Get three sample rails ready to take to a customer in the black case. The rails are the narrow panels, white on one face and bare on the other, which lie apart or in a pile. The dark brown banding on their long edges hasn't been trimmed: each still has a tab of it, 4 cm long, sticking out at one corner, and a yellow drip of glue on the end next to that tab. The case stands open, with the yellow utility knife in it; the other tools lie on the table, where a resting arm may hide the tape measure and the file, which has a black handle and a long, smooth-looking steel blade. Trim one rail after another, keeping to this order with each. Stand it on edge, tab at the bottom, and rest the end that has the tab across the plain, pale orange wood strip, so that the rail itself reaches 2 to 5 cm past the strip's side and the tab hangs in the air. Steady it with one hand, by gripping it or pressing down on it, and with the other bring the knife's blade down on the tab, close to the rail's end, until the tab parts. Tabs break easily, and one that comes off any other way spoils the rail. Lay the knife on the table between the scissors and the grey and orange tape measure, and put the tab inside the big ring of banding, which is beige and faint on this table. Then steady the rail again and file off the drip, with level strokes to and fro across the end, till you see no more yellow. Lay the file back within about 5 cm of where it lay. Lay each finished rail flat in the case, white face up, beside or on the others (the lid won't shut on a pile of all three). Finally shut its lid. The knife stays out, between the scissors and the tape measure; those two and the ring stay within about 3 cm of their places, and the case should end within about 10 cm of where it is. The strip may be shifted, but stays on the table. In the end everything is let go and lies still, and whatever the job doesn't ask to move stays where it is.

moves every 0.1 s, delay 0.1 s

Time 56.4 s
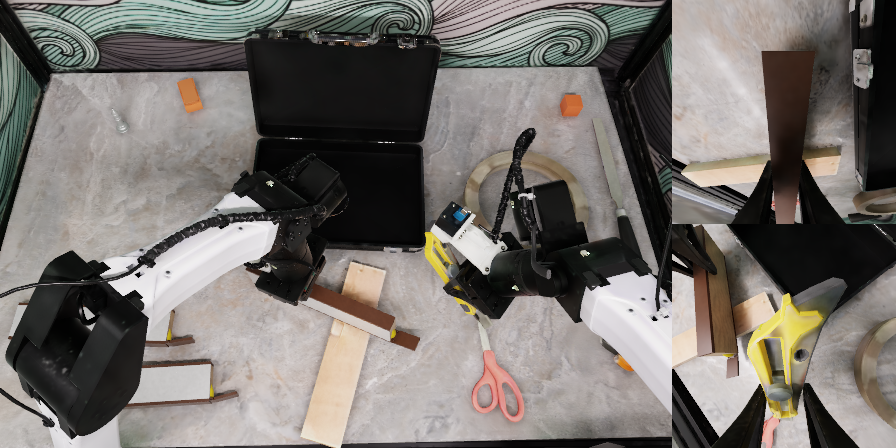C563 R541684321456585528567510574036 L487696323511599497544498590022

R489472513505515529490 L499503499
R489472513503514529490 L498504499
R489472512502513529490 L498504500
R488472512501511529490 L498503500
R489471511500510529490 L498504499
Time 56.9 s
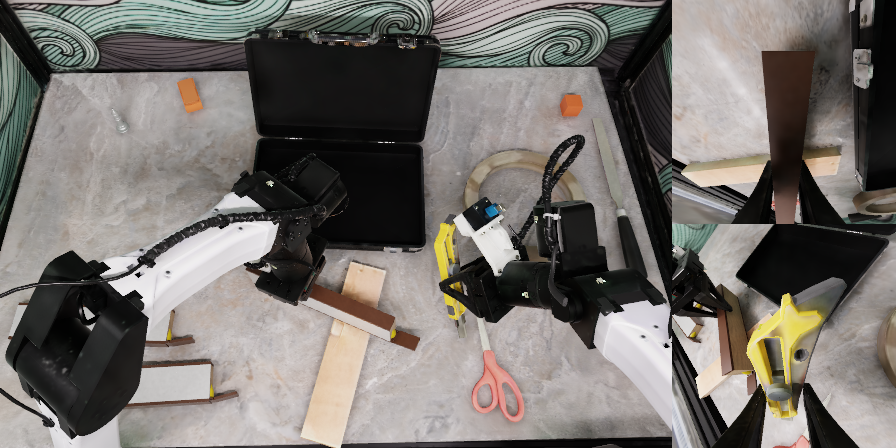C563 R539683321440572535575534557036 L487696323511599497544498590022

R489471510500509529490 L499503499
R490471510499508529490 L499503499
R490471509499507529490 L498504499
R491471509497506528490 L498504500
R491472508496504528490 L498504500
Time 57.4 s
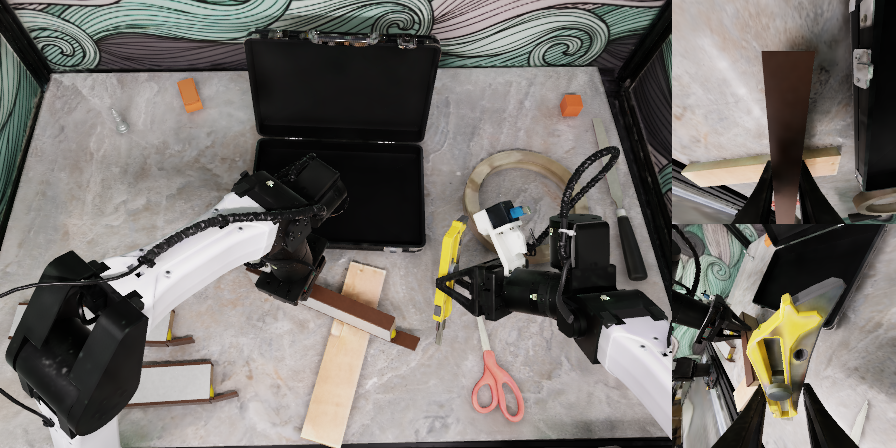C563 R537681321426557536568562539036 L487696323511599497544498590022

R492474507494502527490 L498504499
R493476506493501526490 L498503499
R493477505492499525490 L498504499
R493477504492498525490 L499504500
R494478503491498525490 L498504500
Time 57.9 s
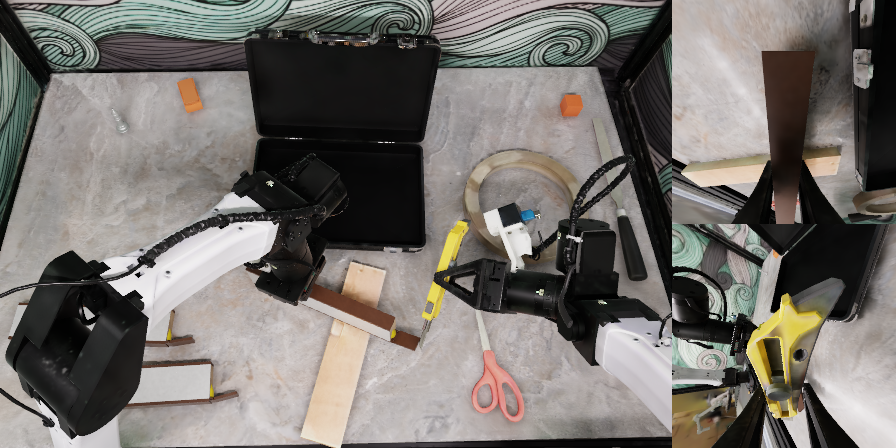C563 R535680321415541532549585520036 L487696323511599497544498590022

R495478502491498525490 L498503500
R496478503497498519490 L499503499
R498477505503497513490 L499504499
R499476506508497507490 L498504499
R500478506510498505490 L498504500
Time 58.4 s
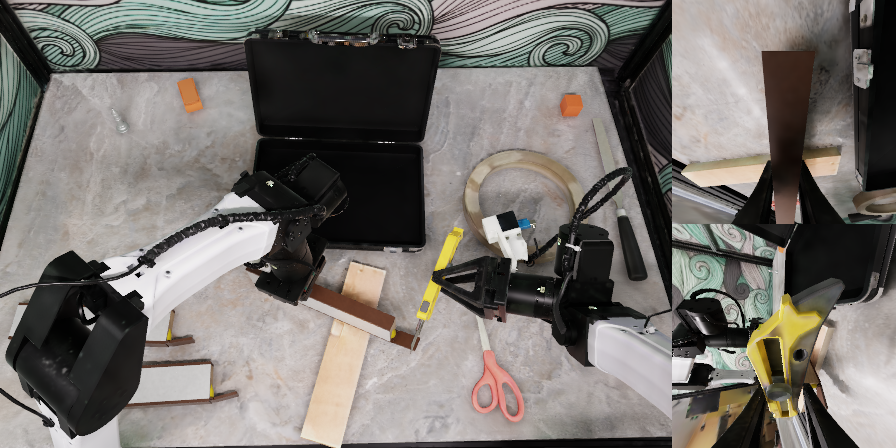C563 R534679320408527527529596503036 L487696323511599497544498590022

R501481506510498504490 L498503500
R501482506510498503490 L498503500
R501485504509498502490 L499503499
R500488503507499501490 L499504499
R500491503506499500490 L499503500
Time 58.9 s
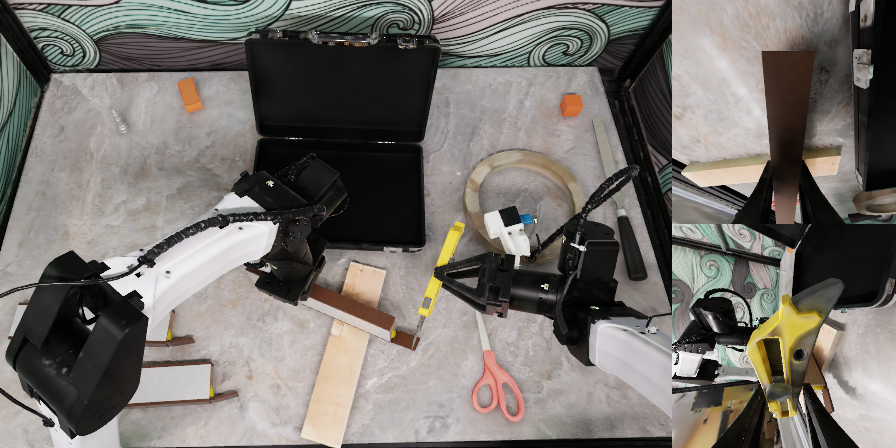C563 R534676321406523527526596508036 L487696323511599497544498590022

R500493503504500500490 L499503500
R500496503 L498503500
R500498502 L498503500
L498504499
L499503500
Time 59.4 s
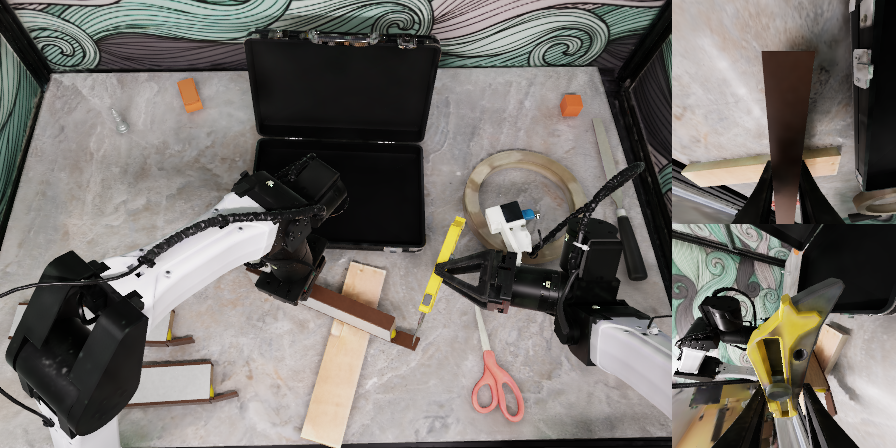C563 R534675321406521527525596511036 L487696323511599497544498590022

L498503500
L498503500
L499503500
L499505499500500503490
L499506499501500504490
L499506499501500504490
L499506499501500504490
L499506499501500504490
L499506499501500504490
L499506499501500504490
L499506499501500504490
L499506499501500504490
L499506499501500504490
R497510504 L499506499501500504490
R495518507 L499506499501500504490
R495521507 L499506499501500504490
R494522504 L499506499501500504490
R494519501 L499506499501500504490
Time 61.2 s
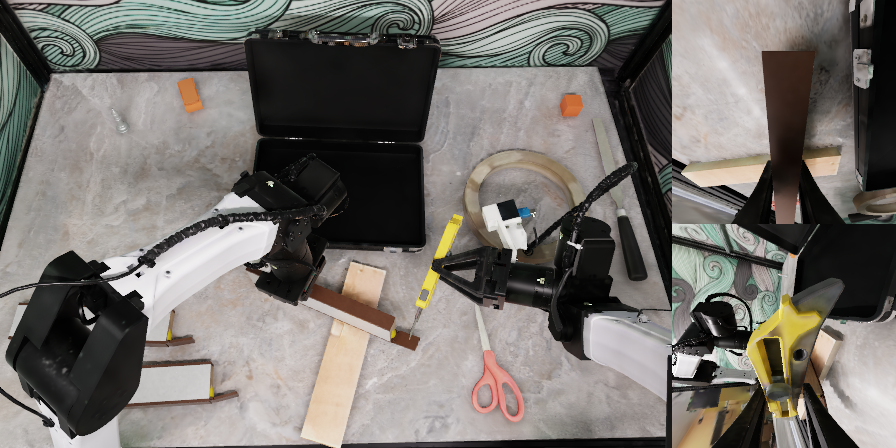C563 R533679325407522528526596511036 L487696323511599497544498590022

R494519499 L499506499501500504490
R495518498 L499506499501500504490
R496516497 L499506499501500504490
R496515496 L499506499501500504490
R496517495 L499506499501500504490
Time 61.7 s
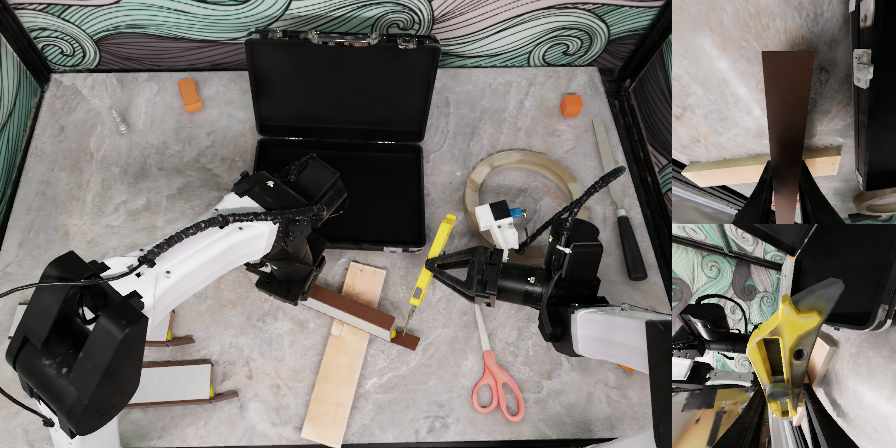C563 R532682326407521529525596513036 L487696323511599497544498590022

R496518494 L499506499501500504490
R496517494 L499506499501500504490
R497513494 L499506499501500504490
R497510493 L499506499501500504490
R498509493 L499506499501500504490
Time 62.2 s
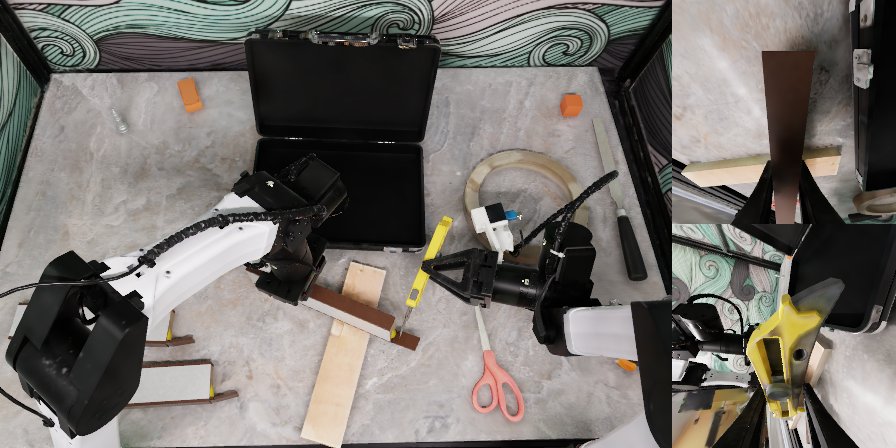C563 R531685327407521529525596513036 L487696323511599497544498590022

R498510492 L499506499501500504490
R498510492 L499506499501500504490
R498511492 L499506499501500504490
R499509493 L499506499501500504490
R499505496 L499506499501500504490
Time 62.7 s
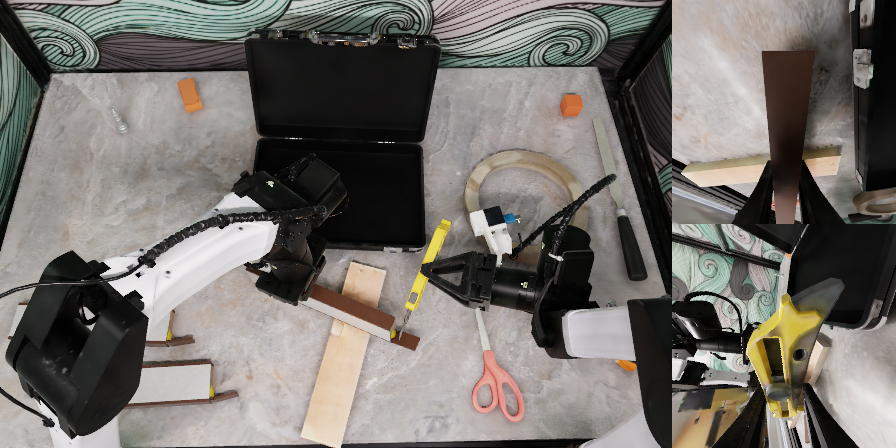C563 R531687325407521528525596511036 L487696323511599497544498590022

L499506499501500504490
L499506499501500504490
L499506499501500504490
L499506499501500504490
L499506499501500504490
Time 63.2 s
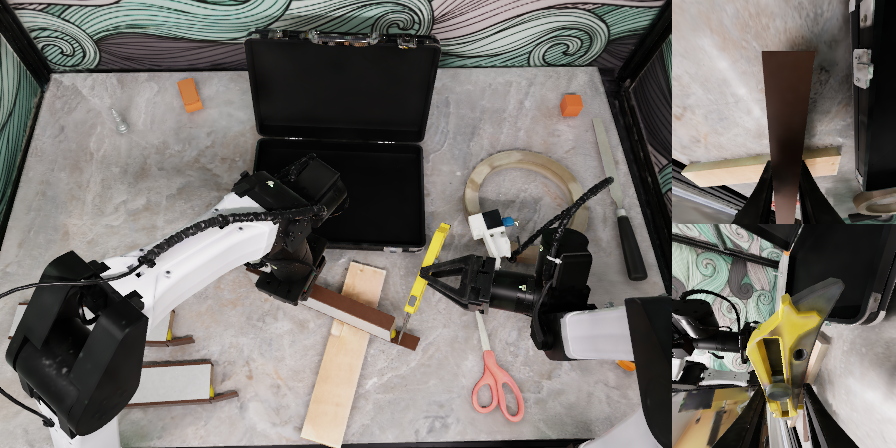C563 R531687325407522528526596511036 L487696323511599497544498590022

R500504500 L499506499501500504490
R500508500 L499506499501500504490
R500510500 L499506499501500504490
R500509500 L499506499501500504490
R500506501 L499506499501500504490
R500504501 L499506499501500504490
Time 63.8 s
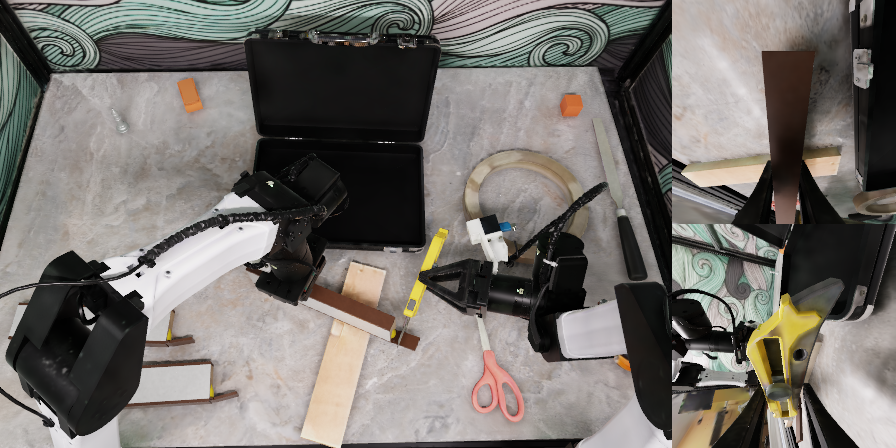C563 R531691325407522528526596510036 L487696323511599497544498590022

R500504501 L499506499501500504490
R500504501 L499506499501500504490
R501504501 L499506499501500504490
R501505500 L499506499501500504490
R501505500 L499506499501500504490
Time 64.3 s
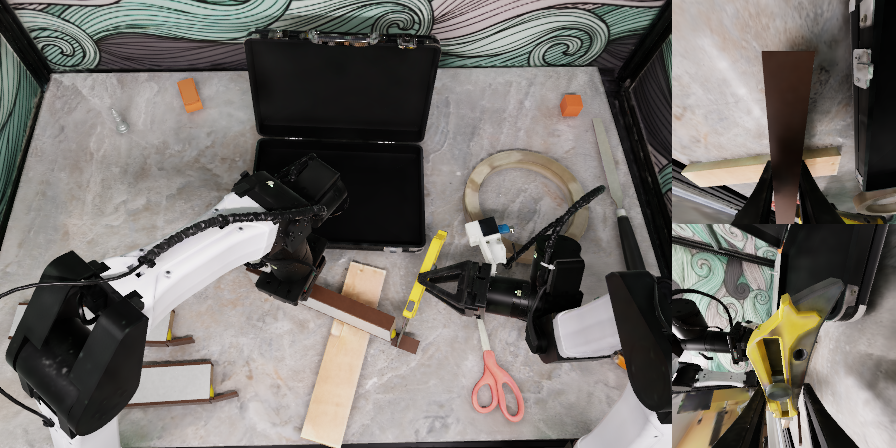C563 R531693325407522528525596509036 L487696323511599497544498590022

R501505500 L499506499501500504490
R501502501 L499506499501500504490
L499506499501500504490
R501499501 L499506499501500504490
L499506499501500504490
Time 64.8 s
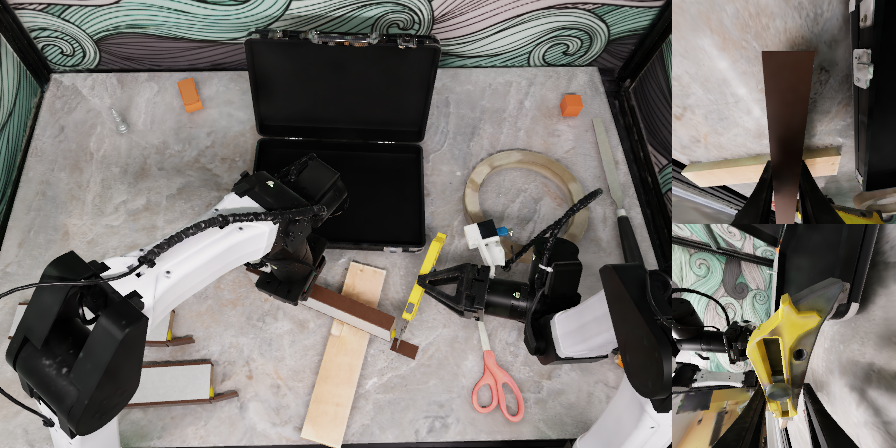C563 R531695325407522528525596509036 L487696323511599497544498590022

L499506499501500504490
L499506499501500504490
L499506499501500504490
L499506499501500504490
R505482498501501499490 L499506499501500504490
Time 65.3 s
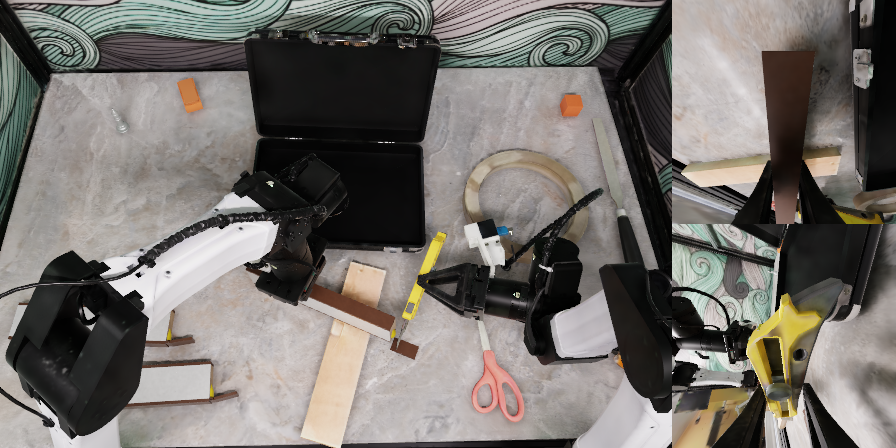C563 R531695325407522528526596511036 L487696323511599497544498590022

R510464495 L499506499501500504490
R515455493502503497490 L499506499501500504490
R518458492502505495490 L499506499501500504490
R520477489498508491490 L499506499501500504490
R522491489497511488490 L499506499501500504490
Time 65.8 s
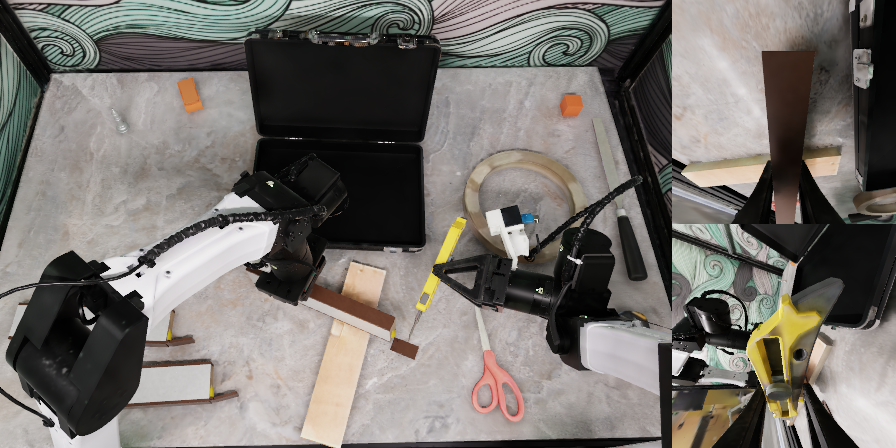C563 R535680323409522534530594518036 L487696323511599497544498590022

R525498491499515484490 L499506499501500504490
R527502492501516482490 L499506499501500504490
R529506490500517480490 L499506499501500504490
R531510489499517479490 L499506499501500504490
R532513488497516478490 L499506499501500504490
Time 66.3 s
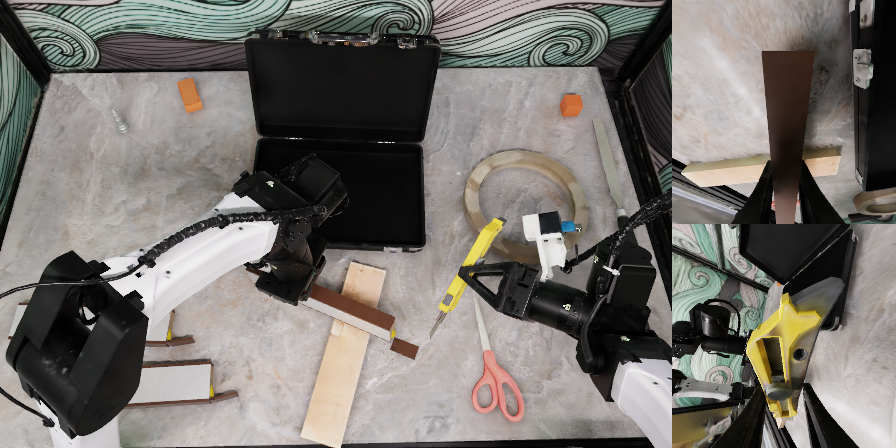C563 R544675321422535551550585518036 L487696323511599497544498590022

R532514488496516477490 L499506499501500504490
R532515488494514476490 L499506499501500504490
R533512489493513475490 L499506499501500504490
R534509490491510475490 L499506499501500504490
R534506491489508476490 L499506499501500504490
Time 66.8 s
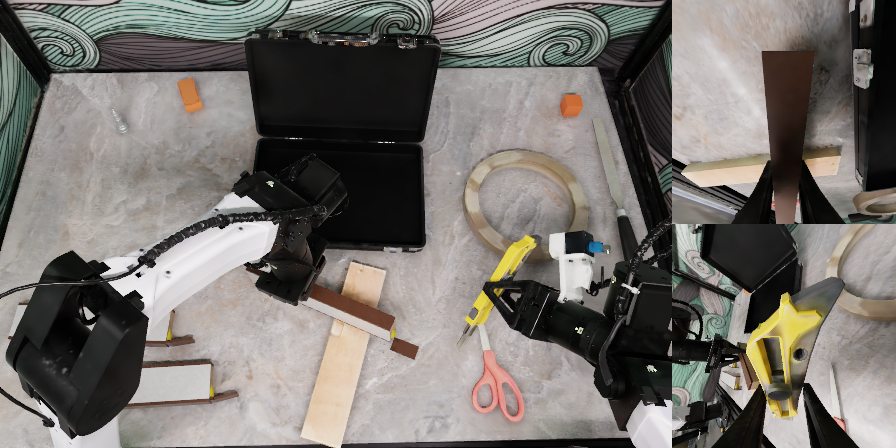C563 R555679316444556561573568506036 L487696323511599497544498590022

R532506490486506477490 L499506499501500504490
R531508488483505477490 L499506499501500504490
R529510486481503478490 L499506499501500504490
R529510485480502479490 L499506499501500504490
R527508485479500480490 L499506499501500504490
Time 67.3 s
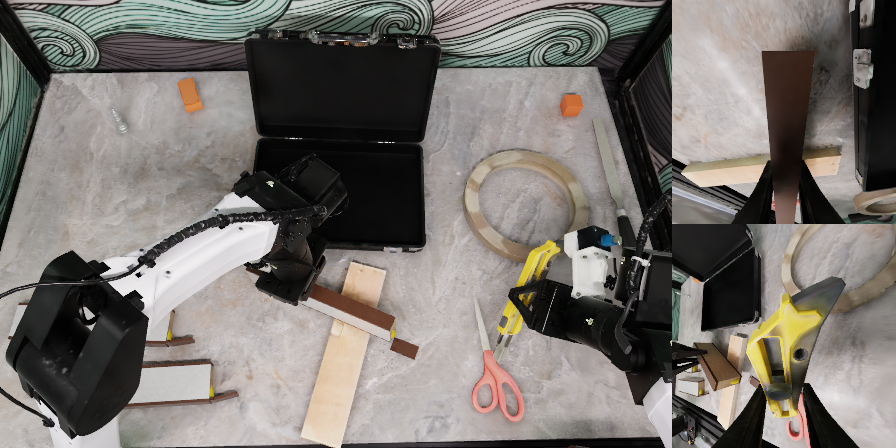C563 R566683314467580549590543490036 L487696323511599497544498590022

R526507485478498481490 L499506499501500504490
R524506485477496483490 L499506499501500504490
R523506484477495484490 L499506499501500504490
R521506482476494486490 L499506499501500504490
R521505481475494486490 L499506499501500504490
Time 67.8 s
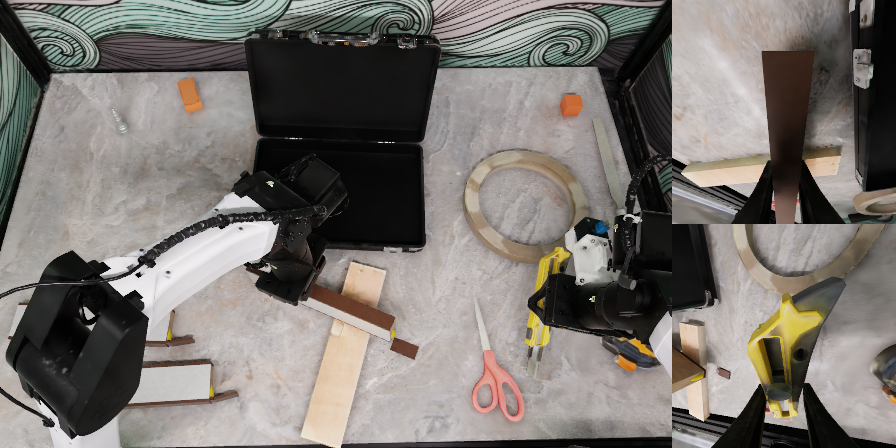C563 R573688312480594527596524486036 L487696323511599497544498590022

R520504481474493486490 L499506499501500504490
R520503480474493486490 L499506499501500504490
R518505480476493487490 L499506499501500504490
R517507478476493488490 L499506499501500504490
R513514480481495491490 L499506499501500504490
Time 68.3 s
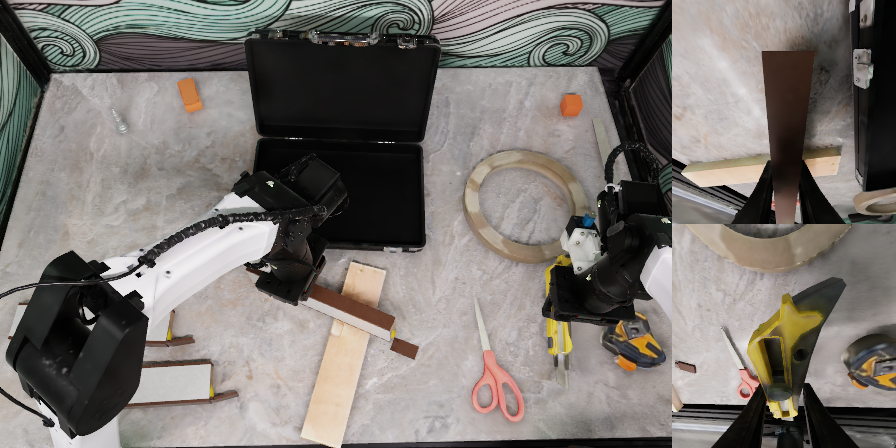C563 R580693310493600498599507490036 L487696323511599497544498590022

R510519483485496493490 L499506499501500504490
R507513486490498494490 L499506499501500504490
R504515487493499496490 L499506499501500504490
R503515487495499497490 L499506499501500504490
R502515488495499497490 L499506499501500504490
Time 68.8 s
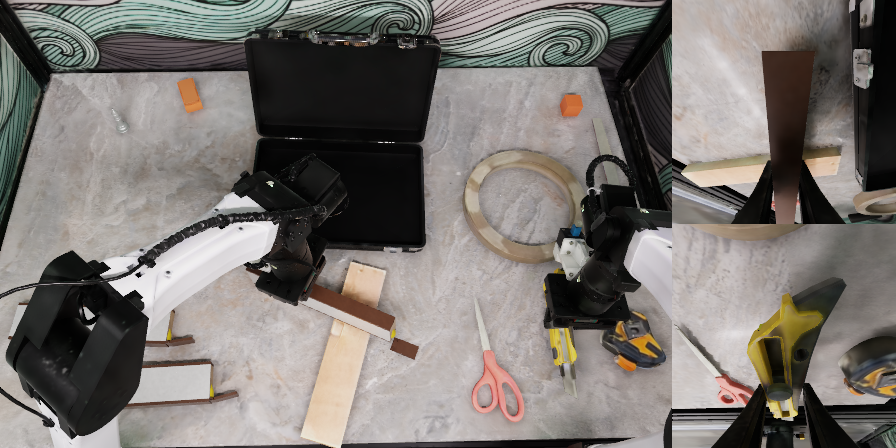C563 R582700308498599487600501493036 L487696323511599497544498590022

R502513489495500497490 L499506499501500504490
R502510491495500498490 L499506499501500504490
R501509490495500498490 L499506499501500504490
R501508489495500498490 L499506499501500504490
R501507488495500498490 L499506499501500504490
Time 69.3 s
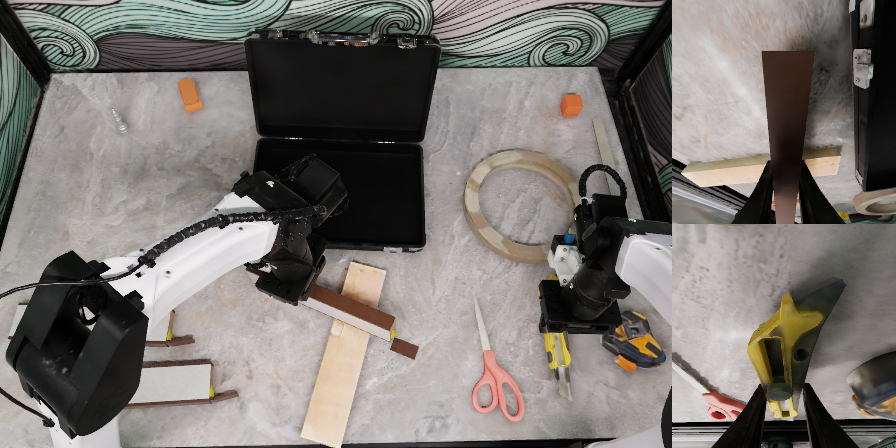C563 R583706308499599487600501494036 L487696323511599497544498590022

R501507488495500498490 L499506499501500504490
R501506488495500498490 L499506499501500504490
R501503487494500498490 L499506499501500504490
R501502487494500498490 L499506499501500504490
R501502487494500498490 L499506499501500504490
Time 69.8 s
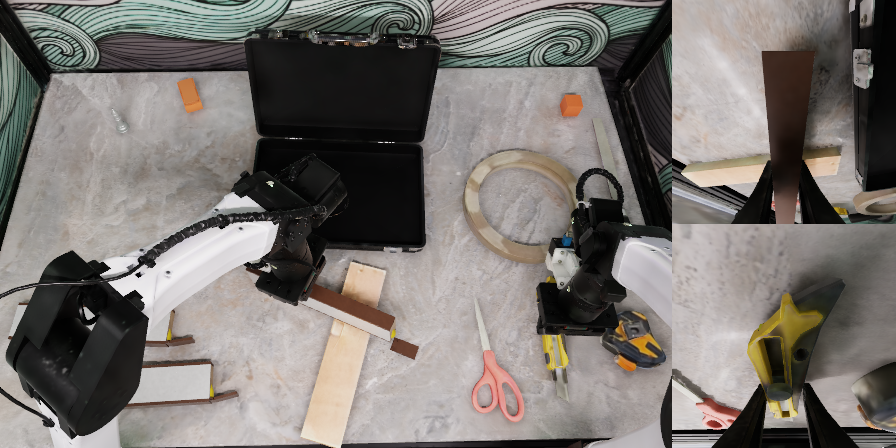C563 R583708309499599488600501494036 L487696323511599497544498590022

R501501487494500498490 L499506499501500504490
R501501487494500498490 L499506499501500504490
R501501487494500498490 L499506499501500504490
R501501487494500498490 L499506499501500504490
R501501488494501498490 L499506499501500504490
R501500489495501499490 L499506499501500504490
R500499494 L499506499501500504490
R499498498 L499506499501500504490
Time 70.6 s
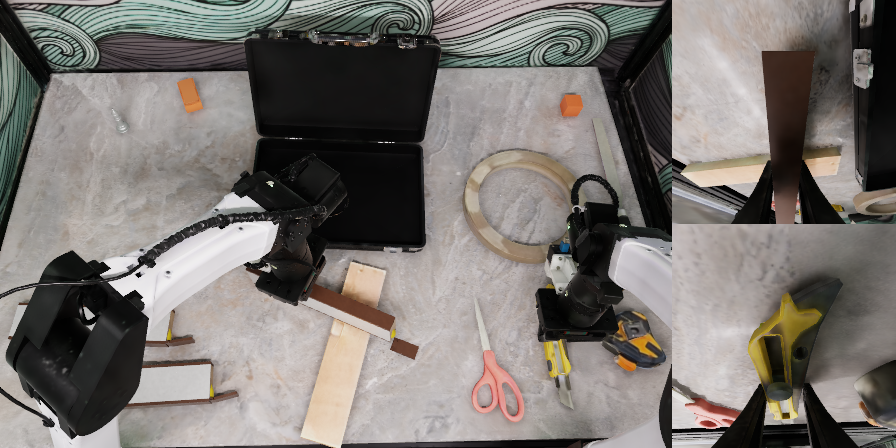C563 R583709306501599484600499495036 L487696323511599497544498590022

R499498498 L499506499501500504490
R499498498499501500517 L499506499501500504490
R499498498500500500517 L499506499501500504490
R499477498500500501515 L499506499501500504490
R498456501 L499506499501500504490
R493447504506496502492 L499506499501500504490
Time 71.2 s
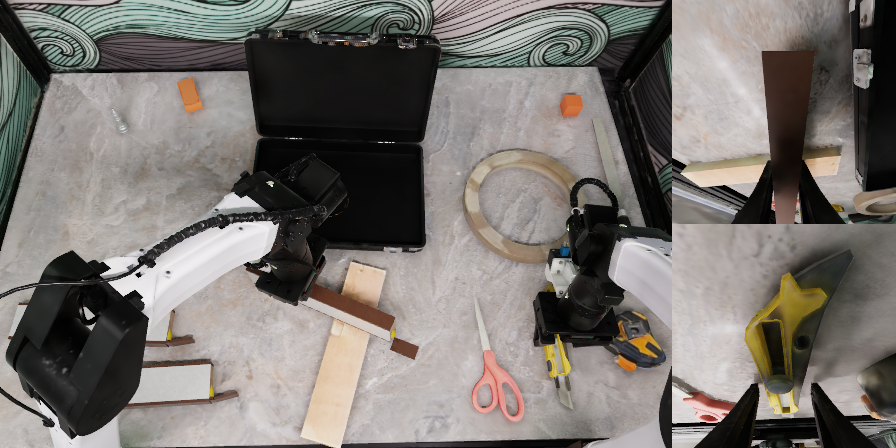C563 R583706303500598479600498494051 L487696323511599497544498590022

R488448506509492503492 L499506499501500504490
R480466499509487506500 L499506499501500504490
R474480497509483508500 L499506499501500504490
R469488500512480510500 L499506499501500504490
R466493500514478511500 L499506499501500504490
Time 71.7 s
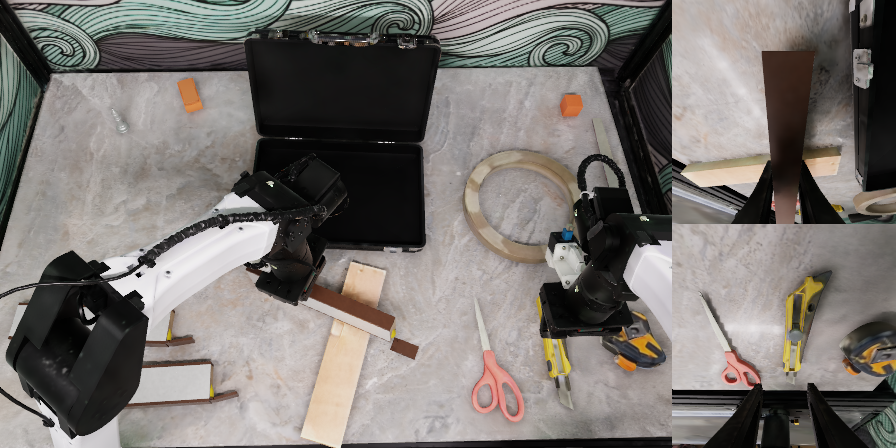C563 R576692303499599490600501509044 L487696323511599497544498590022

R465494503516478511500 L499506499501500504490
R465494507517478512500 L499506499501500504490
R465493510518478512500 L499506499501500504490
R464493510518478512500 L499506499501500504490
R463493510519478513500 L499506499501500504490
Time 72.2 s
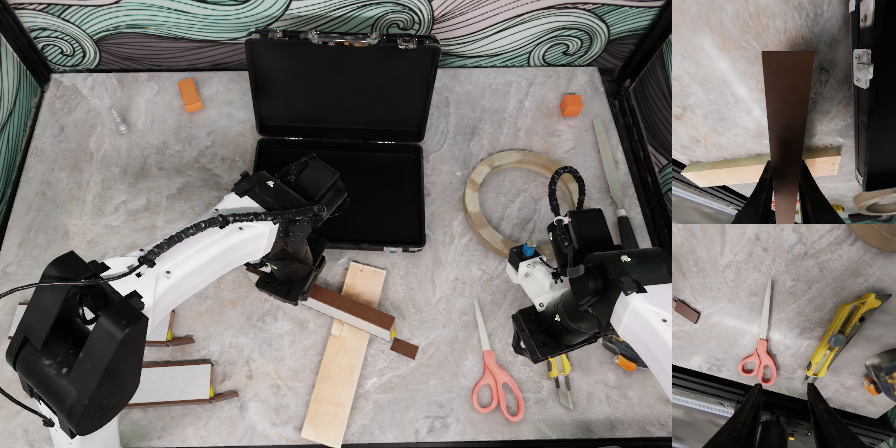C563 R566691299492600501594508533044 L487696323511599497544498590022

R462492510519478513500 L499506499501500504490
R462491511519477513500 L499506499501500504490
R461491511519477514500 L499506499501500504490
R460493511519477514500 L499506499501500504490
R458494512520478514500 L499506499501500504490
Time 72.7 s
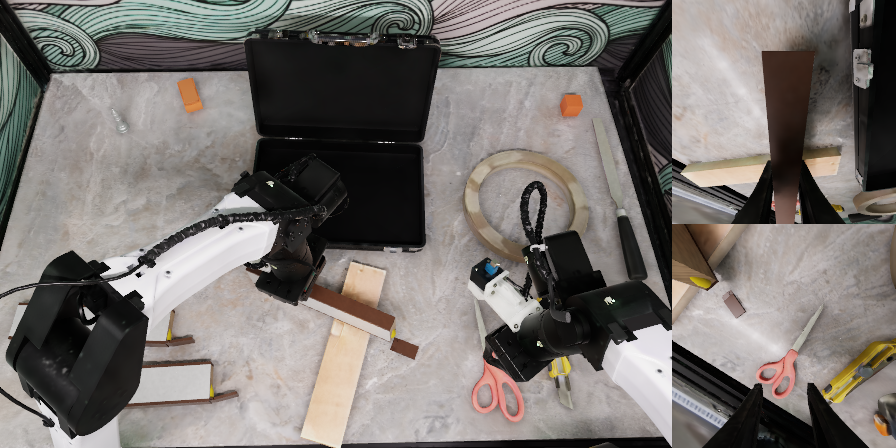C563 R554690297480597511581510558044 L487696323511599497544498590022

R455496513520478514500 L499506499501500504490
R454496514520478514500 L499506499501500504490
R455498516519479514500 L499506499501500504490
R457497517519482514500 L499506499501500504490
R461496518517484514500 L499506499501500504490
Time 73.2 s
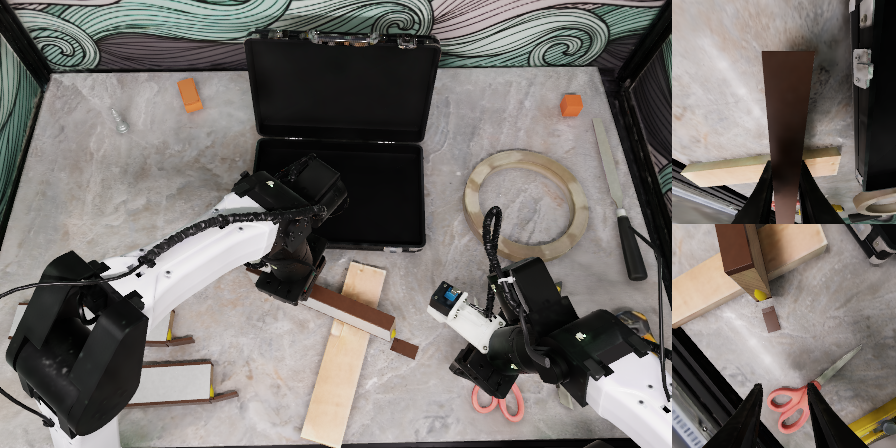C563 R542694296467593517562507578044 L487696323511599497544498590022

R465495517515487513500 L499506499501500504490
R469493517514489512500 L499506499501500504490
R472492515512490511500 L499506499501500504490
R475492514511491510500 L499506499501500504490
R477492513510492509500 L499506499501500504490
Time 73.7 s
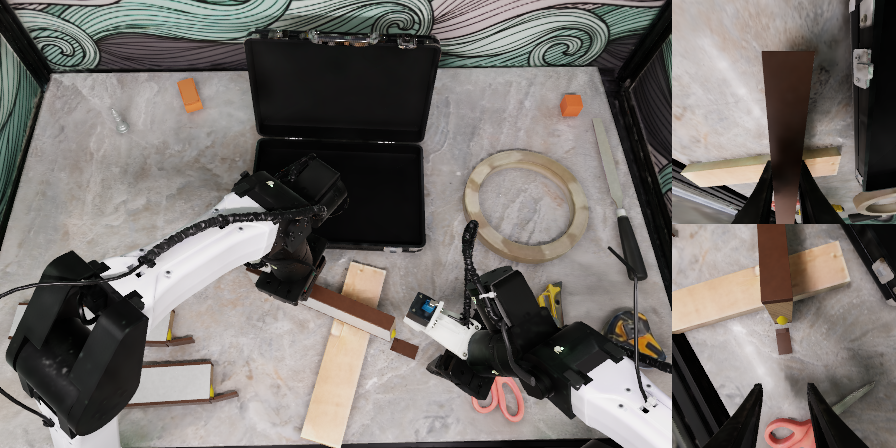C563 R534697297458589521551503586044 L487696323511599497544498590022

R478493511510492509500 L499506499501500504490
R478492511510492509500 L499506499501500504490
R479492510509493509500 L499506499501500504490
R481490510508494508500 L499506499501500504490
R484489510507495508500 L499506499501500504490
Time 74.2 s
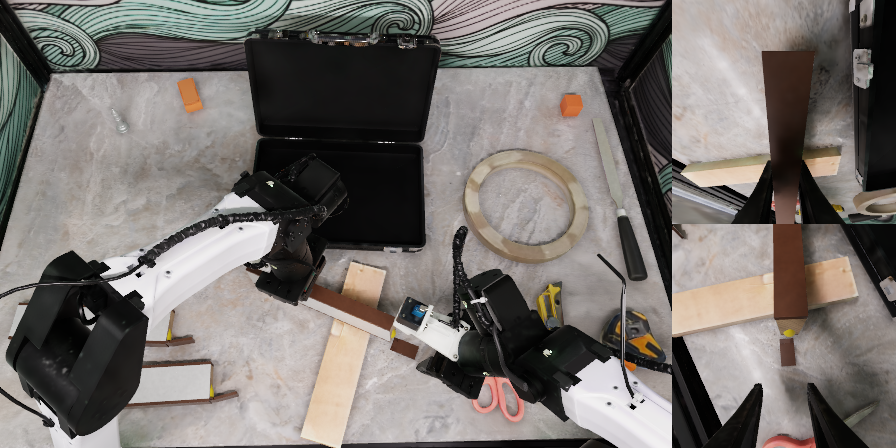C563 R531698298455587522546501589044 L487696323511599497544498590022

R486489510507496507500 L499506499501500504490
R487489509506496507500 L499506499501500504490
R487490509506497507500 L499506499501500504490
R488490508506497507500 L499506499501500504490
R489491507505497506500 L499506499501500504490
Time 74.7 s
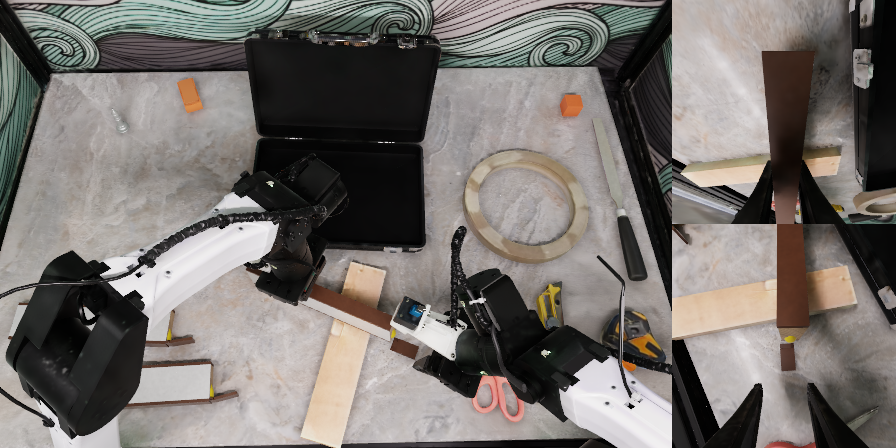C563 R529697299453585523545500589044 L487696323511599497544498590022

R492493505504498504500 L499506499501500504490
R495495504502499503500 L499506499501500504490
R498497502 L499506499501500504490
R499498501 L499506499501500504490
L499506499501500504490
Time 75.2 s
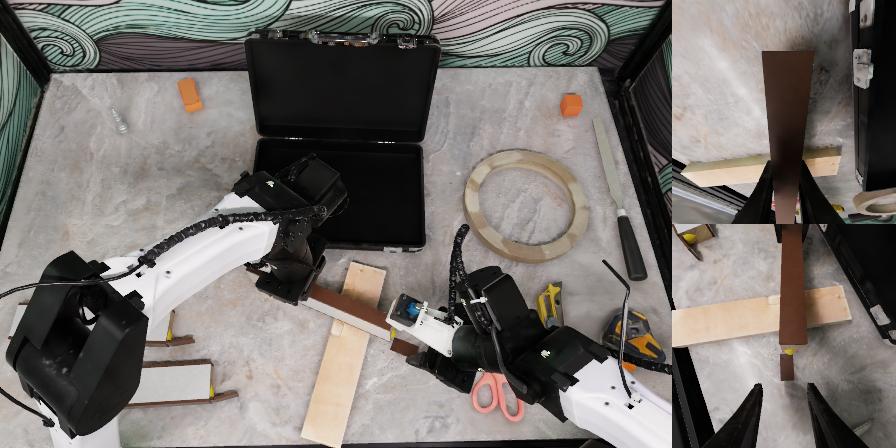C563 R527696300449582525542499591044 L487696323511599497544498590022

L499506499501500504490
L499506499501500504490
R500510502500500499500 L499506499501500504490
R498518504500499499500 L499506499501500504490
R498521504 L499506499501500504490
R498521503 L499506499501500504490
R497515504502499501500 L499506499501500504490
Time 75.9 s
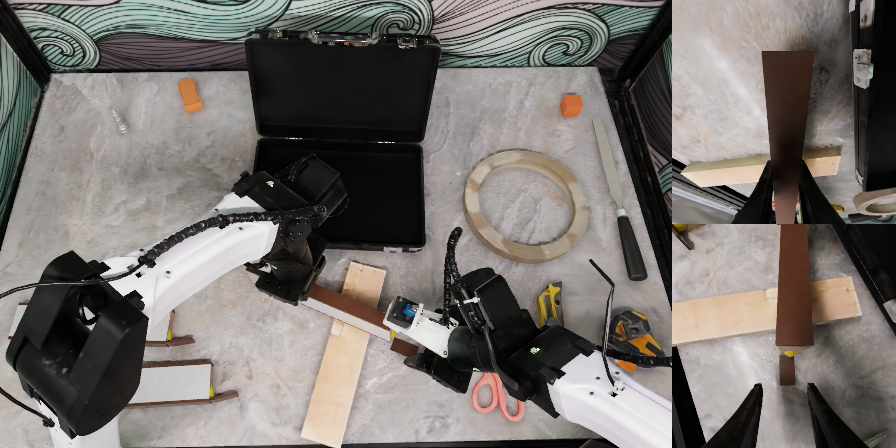C563 R526701300449583523542500591044 L487696323511599497544498590022

R497514504502499501500 L499506499501500504490
R498512503 L499506499501500504490
R498510503 L499506499501500504490
R499509502 L499506499501500504490
R499510501 L499506499501500504490
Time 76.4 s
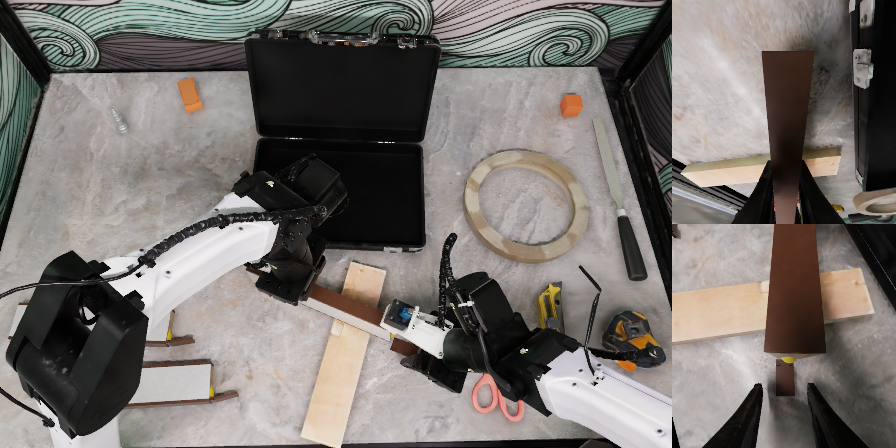C563 R526705302449582524541499591044 L487696323511599497544498590022

R500511500 L499506499501500504490
R500510499 L499506499501500504490
R500506499 L499506499501500504490
R500504499 L499506499501500504490
R500503499 L499506499501500504490
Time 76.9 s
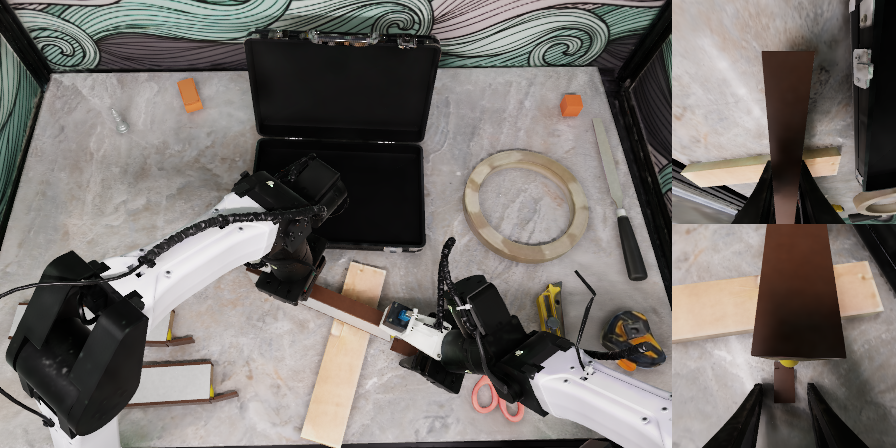C563 R526708302448582525541498591044 L487696323511599497544498590022

R501503498 L499506499501500504490
R501504498 L499506499501500504490
R502504498 L499506499501500504490
R501504498 L499506499501500504490
R501503498 L499506499501500504490
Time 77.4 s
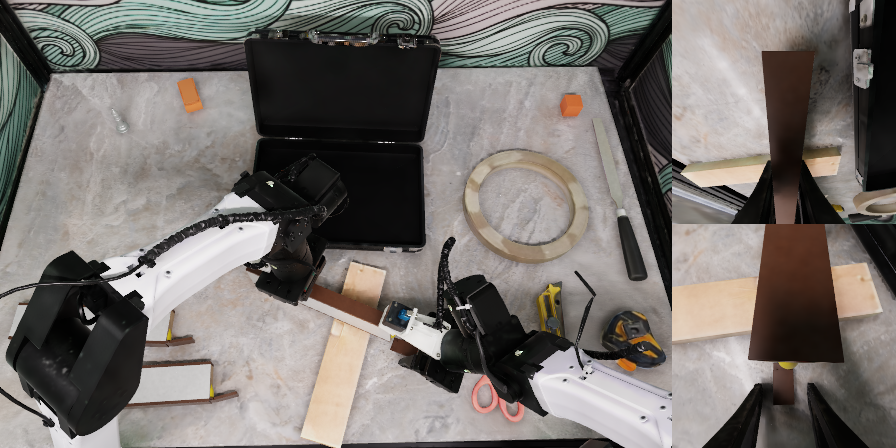C563 R526708302449582525541499591044 L487696323511599497544498590022

L499506499501500504490
L499506499501500504490
L499506499501500504490
R501501499500499500486 L499506499501500504490
R501500499500499500486 L499506499501500504490
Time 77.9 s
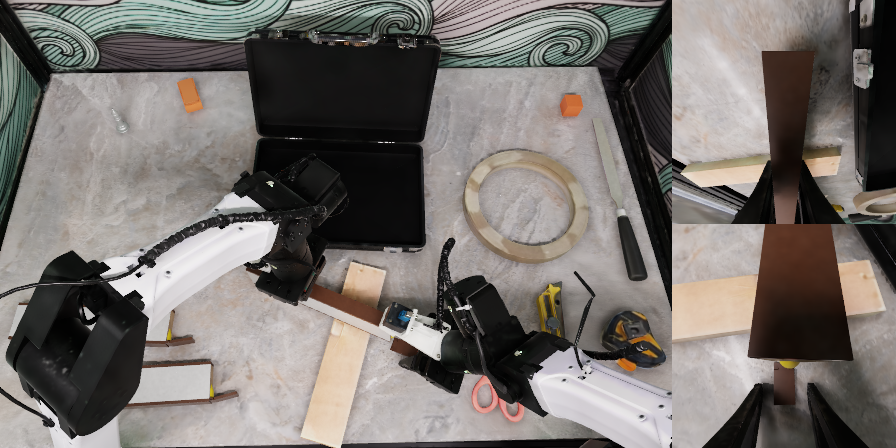C563 R525708302448582524541499591040 L487696323511599497544498590022

R501500500500500500493 L499506499501500504490
L499506499501500504490
L499506499501500504490
L499506499501500504490
R501500500500500499469 L499506499501500504490
R501500500500500499469 L499506499501500504490
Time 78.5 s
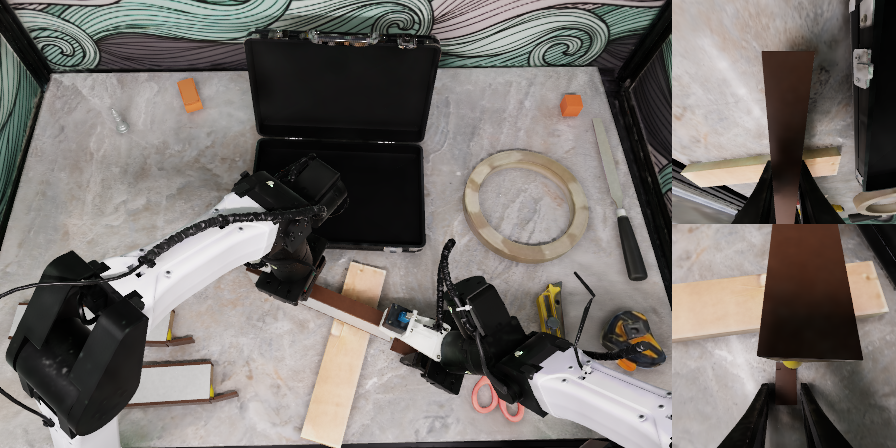C563 R525708301448582524540499592025 L487696323511599497544498590022

R501500500500500499480 L499506499501500504490
R501500500500500500480 L499506499501500504490
R501500500500500499480 L499506499501500504490
R504484499 L499506499501500504490
R506467497 L499506499501500504490
R509455500501501500490 L499506499501500504490
R510451504 L499506499501500504490
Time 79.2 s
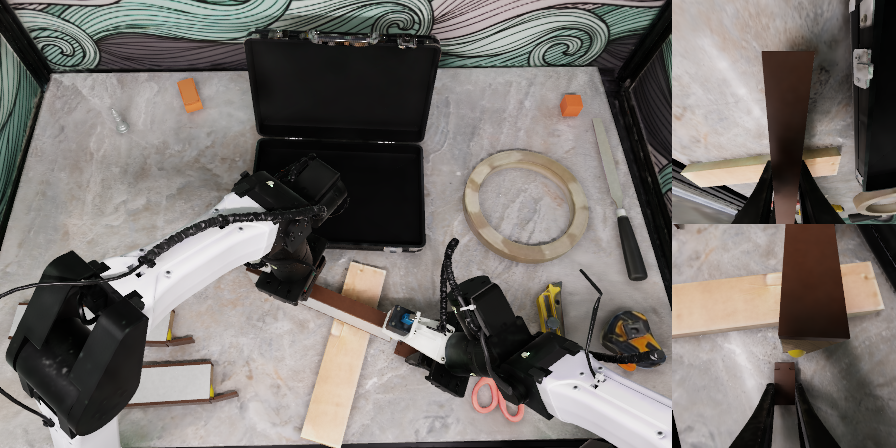C563 R527701301448582525540497592020 L487696323511599497544498590022

R517466507498504500490 L499506499501500504490
R522478509496506499490 L499506499501500504490
R525489517496508499490 L499506499501500504490
R525492524498508501490 L499506499501500504490
R524493530500509502490 L499506499501500504490
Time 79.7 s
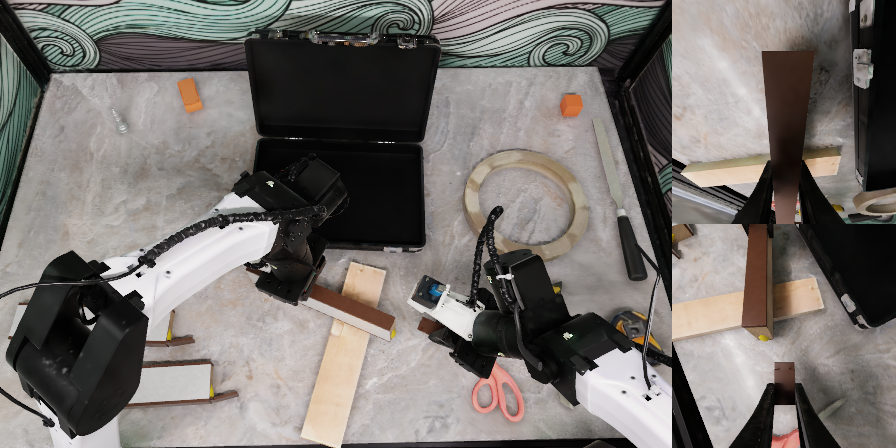C563 R537693307453583529550498586020 L487696323511599497544498590022

R523493533501509502490 L499506499501500504490
R522491535502508503490 L499506499501500504490
R522490538503508503490 L499506499501500504490
R523491539503509503490 L499506499501500504490
R522491539504509503490 L499506499501500504490
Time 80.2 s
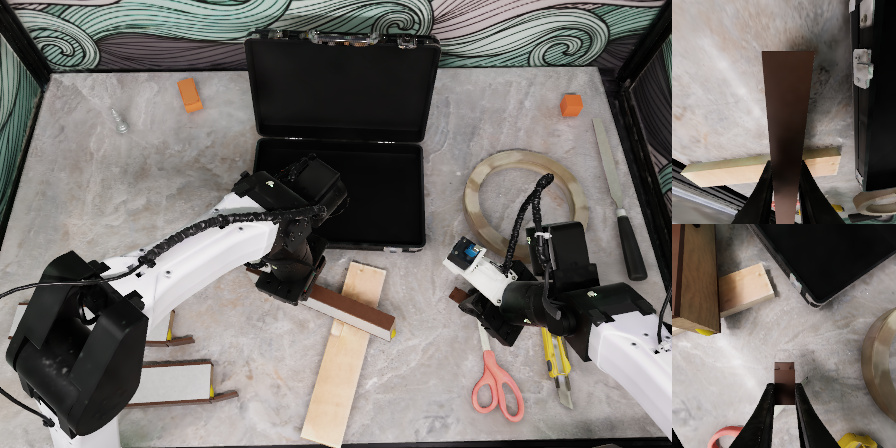C563 R548694318458585534563500578020 L487696323511599497544498590022

R523490540505509503490 L499506499501500504490
R523489541505510502490 L499506499501500504490
R524489543505510502490 L499506499501500504490
R525490543505510502490 L499506499501500504490
R527491543505511502490 L499506499501500504490
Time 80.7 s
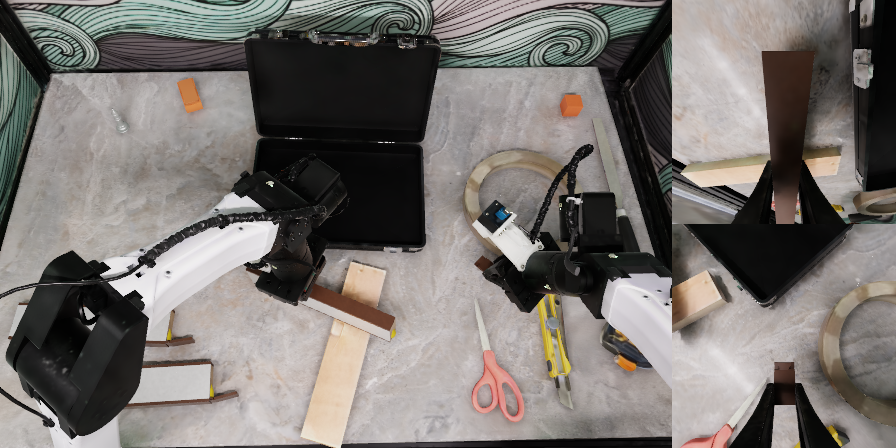C563 R559694330464585539573500568020 L487696323511599497544498590022

R528492542505512502490 L499506499501500504490
R528491542505512501490 L499506499501500504490
R529491543504513501490 L499506499501500504490
R530491544504513501490 L499506499501500504490
R531493543504514501490 L499506499501500504490
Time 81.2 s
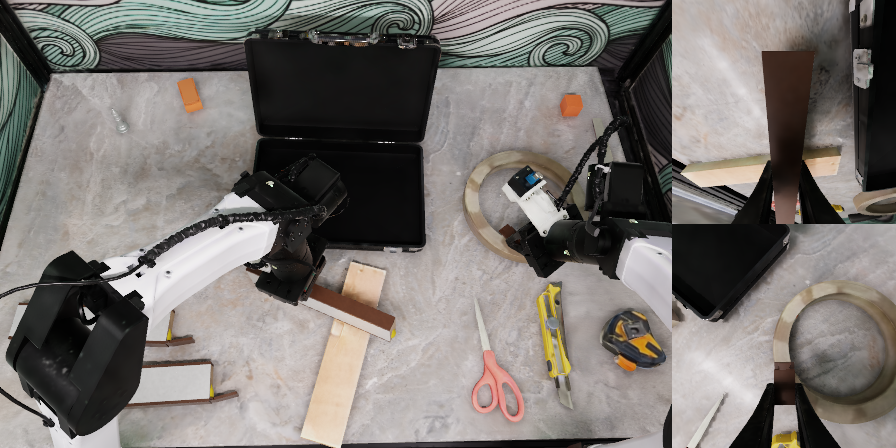C563 R570694344469584545582500557020 L487696323511599497544498590022

R532494542503514500490 L499506499501500504490
R533494541503515500490 L499506499501500504490
R533494542503515500490 L499506499501500504490
R533494541503515500490 L499506499501500504490
R528503534503513500490 L499506499501500504490
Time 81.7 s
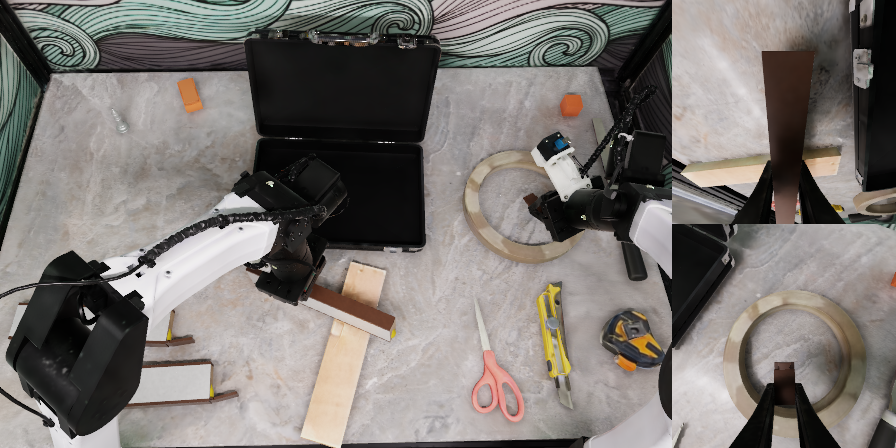C563 R582694358477583550590500543020 L487696323511599497544498590022

R523511528503510500490 L499506499501500504490
R515510518503507500490 L499506499501500504490
R510512515503505500490 L499506499501500504490
R507509514504504499490 L499506499501500504490
R506511512504503499490 L499506499501500504490
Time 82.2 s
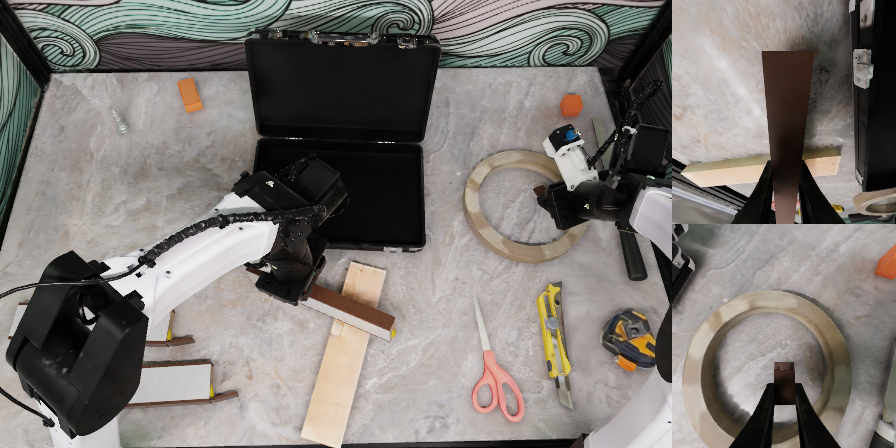C563 R587700363481584551594500535020 L487696323511599497544498590022

R505514508503503500490 L499506499501500504490
R504511506502502500490 L499506499501500504490
R503510506502502500490 L499506499501500504490
R503509506502502500490 L499506499501500504490
R503510505502502500490 L499506499501500504490
